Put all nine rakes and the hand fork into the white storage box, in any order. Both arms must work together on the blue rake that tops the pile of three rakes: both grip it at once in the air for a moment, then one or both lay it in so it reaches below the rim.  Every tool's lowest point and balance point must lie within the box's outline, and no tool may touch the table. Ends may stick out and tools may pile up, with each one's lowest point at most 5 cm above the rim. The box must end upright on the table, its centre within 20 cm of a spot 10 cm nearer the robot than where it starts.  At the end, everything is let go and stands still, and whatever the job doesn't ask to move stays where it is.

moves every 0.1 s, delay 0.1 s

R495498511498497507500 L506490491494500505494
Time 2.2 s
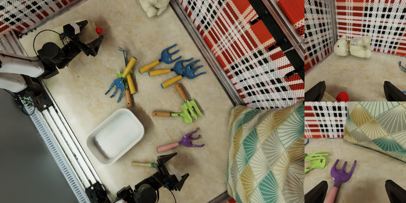C587 R531698195585524547548498412088 L443691332570508571572495430087

R491496522496494514500 L511480483488500510494
R488491530495491519493 L515476476482499514491
R486490535495490522493 L514482475479497517494
R482502533493489527492 L509509476475495525490
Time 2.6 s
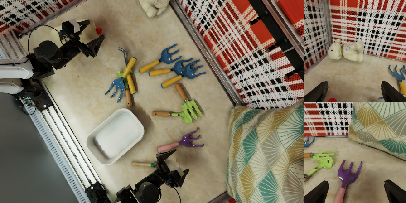C587 R530693201580532550553500415083 L449677326572513568569490428078

R478512532491489530500 L504527475473495530493
R475512531492488530494 L501525475475494529490
R474510531493487529500 L501519475476494527493
R474510531493487529494 L501518474477494526490
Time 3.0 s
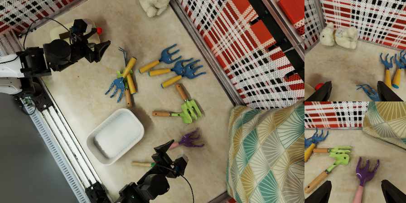C587 R526690212565551556561509421075 L456677317566543561571489431066

R474510532493486530500 L499517473478494525493
R473507533494486529494 L499515473478493524490
R472504532496485529500 L499513471479494523493
R470503532497485529494 L500512470478494522490
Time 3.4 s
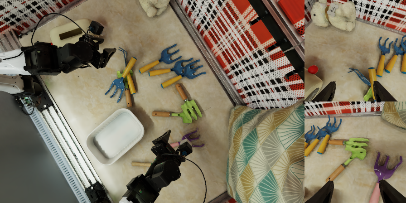C587 R523689223544567561567521429068 L461679309553568551576490435054

R469502532497485529500 L499512469478495522493
R469500532498484528494 L499514468478495523490
R468498532498484528500 L499516467479495523493
R468497531499484528494 L498525466479495523492
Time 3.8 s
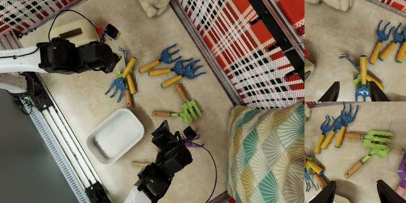C587 R518688234518575564570536438061 L467681301537585537580491440042

R467496531500484528500 L497532465479495524495
R468497527500485526494 L494540471482496521500
R469497523500487524500 L493543475485496517500
R471497520500487522500 L492544479488497514500
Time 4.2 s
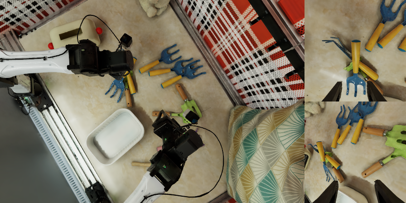C587 R514686244494575565568551447054 L471691293519596521583496444036

R476497513500490517500 L494529485492498509500
R475495517501489519500 L494518490495499507500
R473494522502487522500 L494508494497499504500
R473491528504485523493 L494503496498499503500
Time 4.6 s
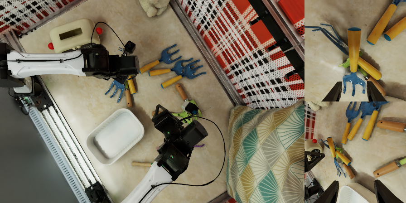C587 R511685250477572565563562453053 L471699289512598514584497446036

R471494525503485524493 L494503497499499503500
R470495517502487522500 L494503498500499503500
R472494513503490519495 L494503498500500503500
R474494509503492517495 L494503498500500503500
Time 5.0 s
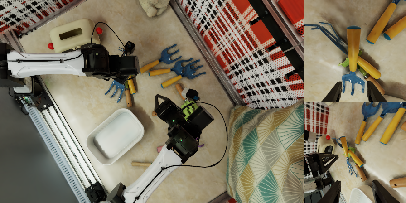C587 R508683260459564565557573463045 L470699289512598513585497447036

R478493509503493514500 L495503499500500503500
R482494509504494512500 L496502500
R483496508503494511500 L498502500
R483498507503494511500
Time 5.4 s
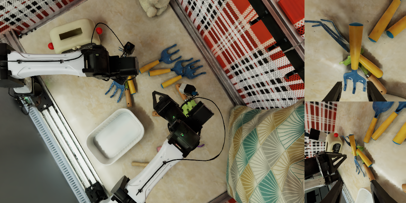C587 R505681263451558565552579468042 L469699288510599513585498447036

R485497509503495510500
R485498507503495510500
R486498504502496508500
R488498502501496507500
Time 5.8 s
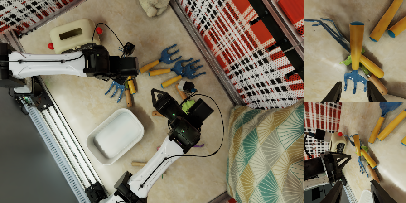C587 R503681265447554565549583471042 L469700288509599513585499447036

R489499501500497506500
R490500501500497506500
R489502500500497506500
R489501500500497506500
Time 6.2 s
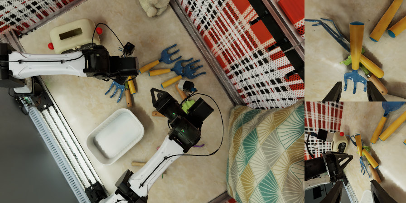C587 R503680266446553565548583472042 L469700288509599513585499447036

R491501500500498504500
R494502500500499503500
R497501500
hold
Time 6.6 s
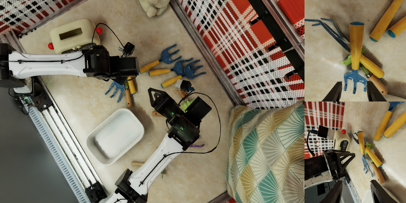C587 R500681266442550564544585473042 L469700288509599513585499447036

R501495500
R502495500
R501496500
R501495499
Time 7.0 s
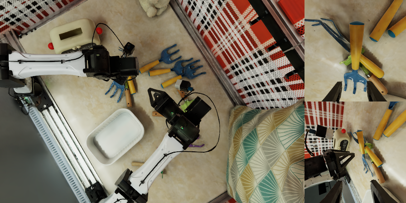C587 R500682266442550564544586473042 L469700288509599513585499447036

R501495499
R501494499
R501493499
R500494499
R500494499
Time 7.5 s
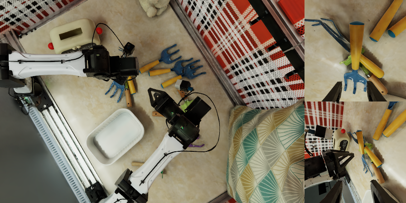C587 R500682266442550564544586473042 L469700288509599513585499447036

R500495499
R501498500
R501502500
R501504500
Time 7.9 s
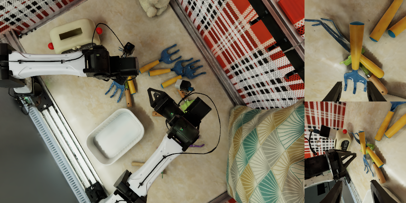C587 R500680266442550565545586474042 L469700288509599513585499447036

R501504500
R501504500
R501504500 L501511500500502500500
R501503500 L502522500
R500503500 L501522500500503500500
R500503500 L500526500
R500504500 L502524501
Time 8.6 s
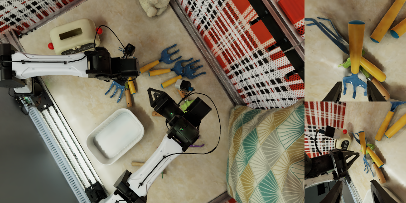C587 R500680266442550565545586474042 L469704288509599513584499446036

R501503500 L502524501
R500503500 L502523502
R500503500 L501520502
R500504501 L500516502
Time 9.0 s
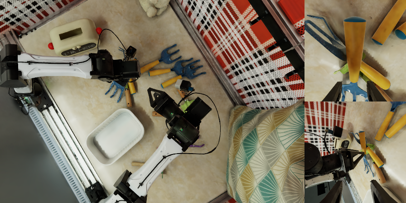C587 R500679266442550565545586474042 L470710288509599513584499446036

R501504500 L500515502
R501504500 L499515503
R501504500 L498516503
R500504501 L497515502
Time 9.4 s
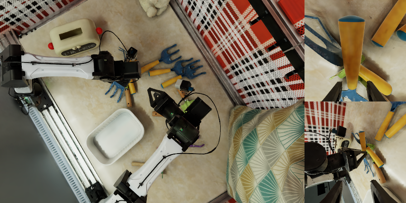C587 R500679266442550565545586474042 L471713288510599513584498446036

R500503501 L497511502
R501503500 L497508502
R501502500 L496507502
L496507501
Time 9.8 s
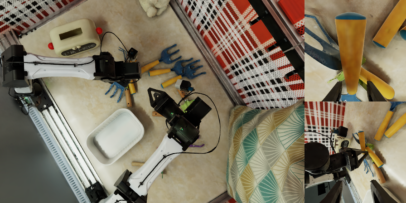C587 R500680266442550565544586474042 L471714288510599513584499445036

L495507501
L496505501
L498503501
hold
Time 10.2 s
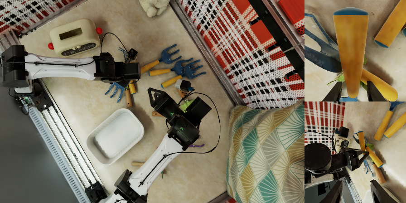C587 R500681266442550565544586473042 L470716288510599513583499444036

hold
hold
hold
hold
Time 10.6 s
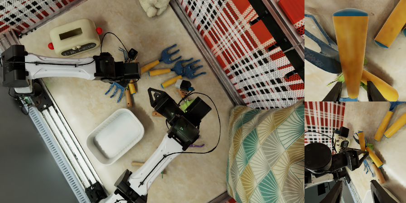C587 R500681266442550565544586473042 L470716288510599513583499444036

hold
L500500500500500500464
L500500500499500500464
L500500500499500500483
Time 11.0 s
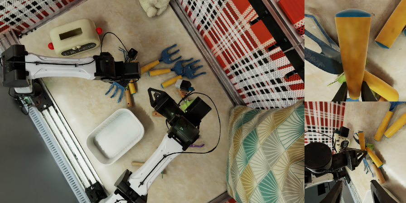C587 R500681266442550565545586473042 L470716288510599513583499444018

L500499500500500500483
L500499500500500500483
L500484500
L500469500
L500468500
L501459497499501498490
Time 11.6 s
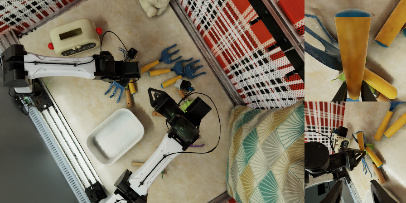C587 R500681266442550565545586473042 L470713289509599513583499444018

L498455494497502498490
L497455493497502498490
L502455482493505493490
L503458473489508491490
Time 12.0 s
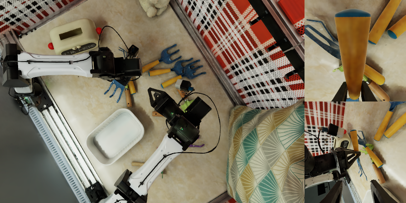C587 R500681266442550565545586473042 L472705288510599510582498443018

L502464475490508491490
R493501506499499500500 L507464472490509488490
R488501511 L509466470490510487490
R485503514498499501500 L510467469490510486490
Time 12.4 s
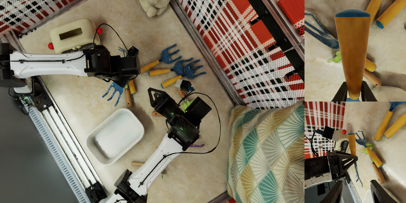C587 R500680266442550565545585473042 L472701283513599502580490440018

R483506515497499502500 L509470471491509487490
R485506514498500502500 L508473476492508488490
R490506512 L507476479493507489490
R492507510498501502500 L506477481494506489490
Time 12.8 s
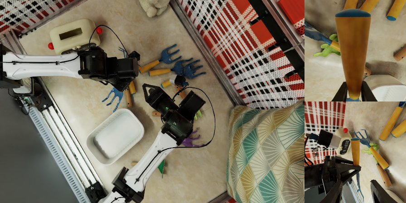C587 R495681270441551563544585472042 L474697276520598491574479436018

R493501509 L506477482495505490490
R492498509 L506476483496505489490
R491498510 L507476483496505489490
R492499509 L506476485496505490490
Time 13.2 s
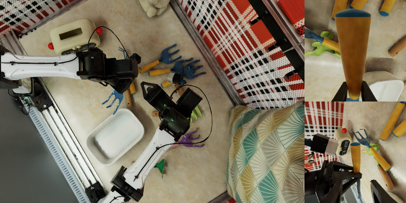C587 R493682272440551562542586470042 L474696274523596487571474435018

R494499507 L505477487497504491490
R496499504 L504478490498503492490
R497499502 L504479491498502492490
R497499502 L503479491499502492490
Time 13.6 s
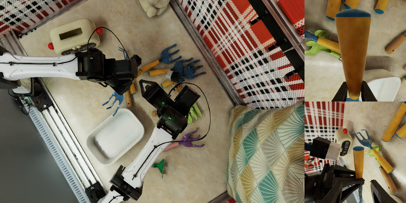C587 R492682274441551562543586471042 L475696272524596484569471434018

R497499501 L503479492499502492490
R497497501 L503481493499502493490
R498495501 L503488496499501496490
R498493500 L502497499
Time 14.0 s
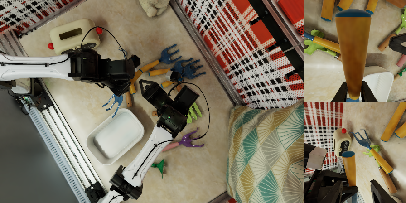C587 R492684274440551562542586470042 L475690270530594483566466433018

R499493500 L501502500
R500493499 L501502500
R500493499 L501502500
R500495499 L501502500
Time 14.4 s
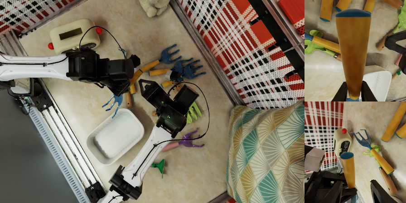C587 R492684274440551562542586470042 L476690270531593482566466433018

R500496499 L501502500
L501502500
L501502500
L501502500
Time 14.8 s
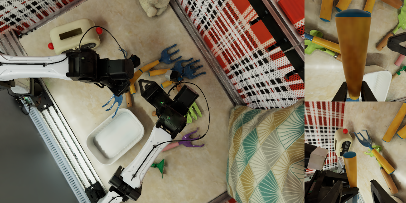C587 R492682274441551562543586471042 L476689270531593482566465433018

L501503500
L500503500
L499503500
L499502500
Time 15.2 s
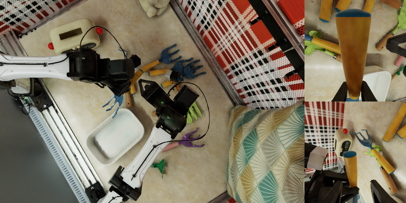C587 R492682274441551562543586471042 L476690270531593482566465433018

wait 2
R495504507
R491508512
R488511516
R487513516
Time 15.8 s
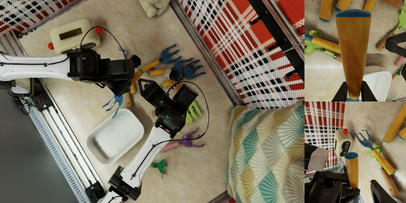C587 R491683275441551562543586471042 L476690270531594482566466433018

R490512514
R494510511
R496508510
R497507509
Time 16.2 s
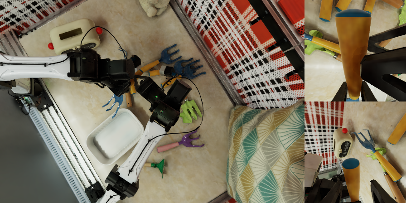C587 R487686279440551562543586471042 L476690270531594482566466433018

R495507509
R494509509
R495509507
R497507505
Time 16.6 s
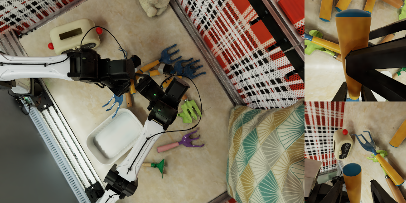C587 R485687281440551562543586472042 L476690270531594482566466433018

R499507503
R500507502
R500507501
R500507501
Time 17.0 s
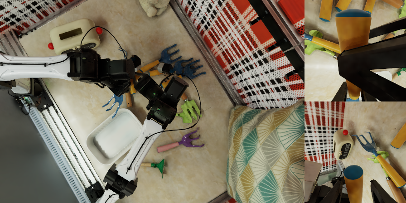C587 R485687282441551562543586472042 L476690270531594482566466433018

R499505501
R499502501
hold
hold
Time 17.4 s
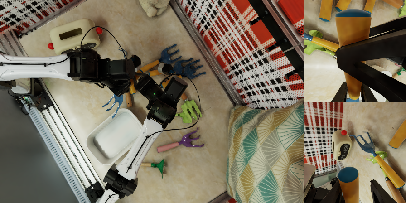C587 R485688282441551562543585471042 L476690270530594482566466433018

hold
R500499500500500501460
R500499500500500501460
R503503499498501500476 L500498501
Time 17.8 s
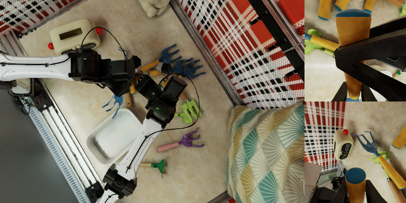C587 R484687282440550562543586472024 L476690269530594481566466433018

R503503499498501501477 L500498501
R503503499498501501477 L500498501
R503503499 L500498501
R502503500 L500498501
R501503500 L500499502
R500504501 L499499502
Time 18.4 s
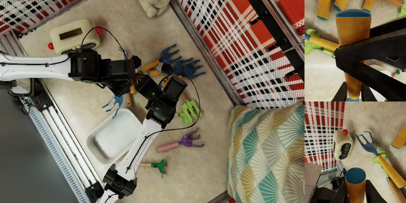C587 R484687282441551562544585472024 L476690269530593481566465433018

R499505501 L498500502
R499505501 L498500502
R500504501 L498500502
R500504500 L498500502
R500504500 L498500501
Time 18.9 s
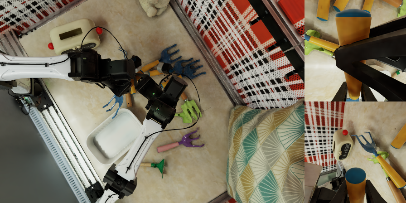C587 R485687282441551562544585472024 L476690269531593481566465433018

R499504500
R499504500
R499504500
R500504499
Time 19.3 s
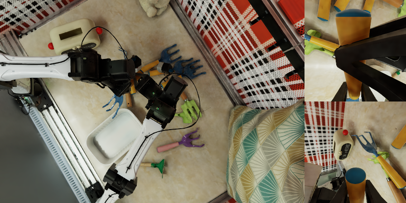C587 R484687282440551562543586472024 L476690269530593481566465433018

R500503499
R500503499
R499503499
R500503499
R500502499
hold
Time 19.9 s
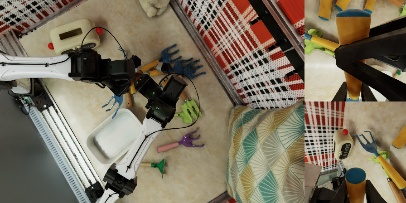C587 R484688282440550562543586472024 L476691270530594482566466434018

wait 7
R500501500500500499515
R500501500500500499515
R501500500500500499513
R501497501503498497500
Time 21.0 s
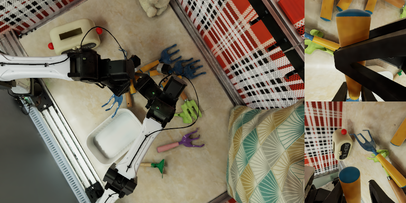C587 R484689282440551561540586468038 L475690270530594483567467433018

R501497501503498497500 L502500499
R501497501503498496500 L502500499
R501497502504498497500 L502500499
R501497502504499497500 L502500499
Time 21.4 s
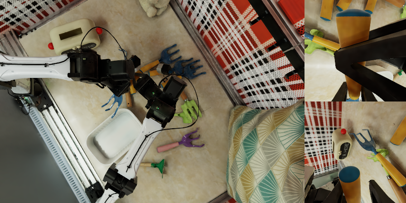C587 R484689282440551561541586468038 L475690270530594483566467433018

R510490493503499498500 L502500499
R518483483 L502499499
R523478477
R526481469499501499500
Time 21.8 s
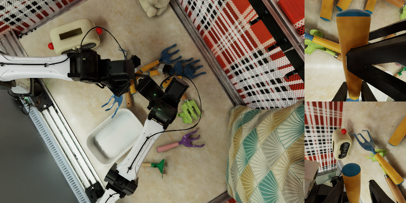C587 R487686280441552562544585470038 L475690270530594483566467433018

R523488464495502499500
R518495461492502500500
R515500459487503498500 L497500485502500501490
R514502458484503495500 L492500471505500503490
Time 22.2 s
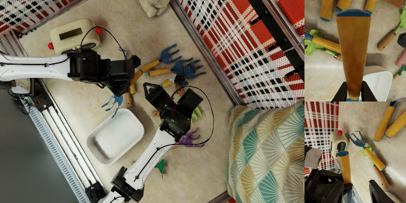C587 R497685270444556561544582464038 L476690270530594483566466433018

R508498467487502495500 L491500471505499504490
R507499468486503495500 L488501468507498505490
R508502467485504495500 L486501471509495507490
R508501467485505495500 L486500474510494507490
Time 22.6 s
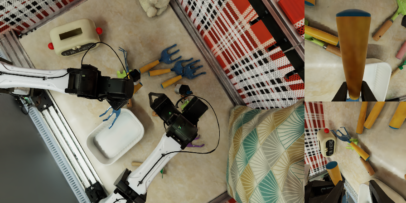C587 R501688261449567554547574451038 L474690258528595485564470429018

R511501463485506493500 L485501469510494508490
R512498461485507492500 L483507469511493509490
R511494465487506491500 L483512474511493511490
R513493466488507490500 L483520473512493513490
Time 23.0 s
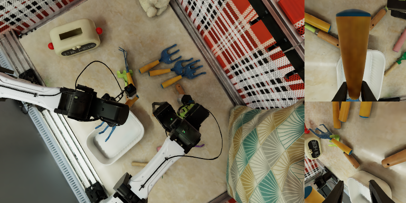C587 R505694250455578543547562437038 L471686245527596491564475427018

R514497464487509490500 L483523472513493513490
R513498466487509491500 L483523475513493512490
R516498467487510489500 L482530477513493512490
R518498467488510488500 L483537481513493511490
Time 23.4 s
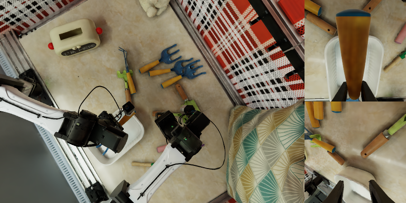C587 R509697240463587533548548426038 L468688232521598497566483427018

R515498468488510489500 L485539486513493510490
R518499465488511488500 L489532495511494508490
R521500463487512486500 L493521503509495506490
R517498469490511488500 L496513509507495505490
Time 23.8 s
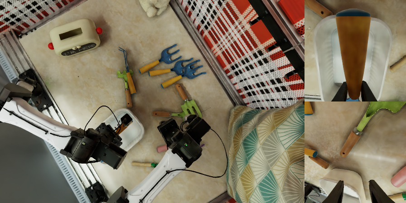C587 R512701232472593523547534418038 L464695224516599503568491427018

R518498469490511487500 L497511510507496504490
R518497471491511487500 L496513510507497505490
R516498470490511487500 L495514510507497505490
R513493479494509489500 L496513509506498505490
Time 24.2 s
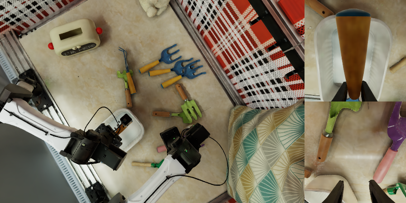C587 R517705221484598510542517411038 L464695224515599505570493428018

R512492482495508490500 L497509506504498503490
R510492484497507491500 L498504504502499502490
R509492484497507491500 L499500502
R508492484497507492500
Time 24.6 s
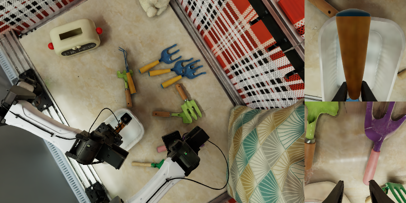C587 R520707216491599504539508408038 L463698226512599510571499429018

R508490487498507492500
R506490489498506493500
R505490488498506493500
R505490488499506494500
